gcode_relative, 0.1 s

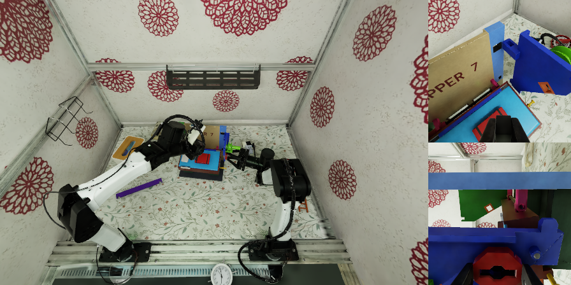R 385 -139 157, 34 94 0, -2 0 -100, 42. L 359 -9 280, 57 -62 -54, -73 -68 0, 13. Camera -130 -64 879, 64 0 -77, -1 -100 0

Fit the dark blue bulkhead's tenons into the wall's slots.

T1 G91 G1 X-0.3 Y0.1 Z0.8 A0.0 B-0.3 C0.1 S0.0
T2 G91 G1 X0.0 Y0.0 Z0.0 A0.0 B0.0 C0.0 S0.0
